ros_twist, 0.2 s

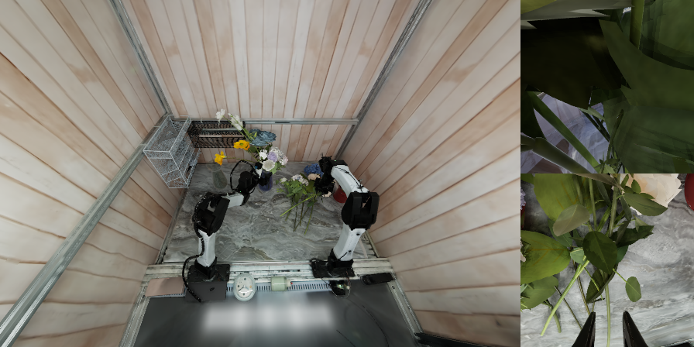R 374 -310 129, 1 -1 -100, -47 -88 0, 23. L 492 4 205, 72 -69 -3, -69 -72 1, 70. Camera -110 63 897, 64 -2 -77, -3 -100 1

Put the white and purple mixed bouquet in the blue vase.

right_twist: {linear: {x: 0.000, y: 0.000, z: 0.000}, angular: {x: 0.00, y: 0.00, z: 0.00}}
right_gripper: {position: 0.024}
left_twist: {linear: {x: 0.117, y: -0.021, z: -0.024}, angular: {x: 0.00, y: -0.01, z: 0.22}}
left_gripper: {position: 0.029}
